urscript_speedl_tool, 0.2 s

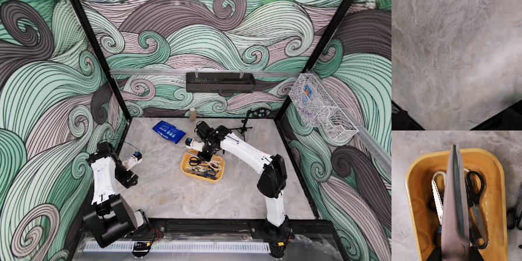R 41 738 435, -25 96 13, 39 -3 92, 26. L -323 755 328, 10 99 14, 79 1 -61, 88. Camera 893, 1 77 64, 100 -1 0

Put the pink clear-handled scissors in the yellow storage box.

speedl(in_tool([-0.025, 0.079, 0.101, -0.01, -0.03, 0.03]), a=5) # right
rq_move(197) # right
speedl(in_tool([0.000, 0.000, 0.000, 0.00, 0.00, 0.00]), a=5) # left
rq_move(1) # left
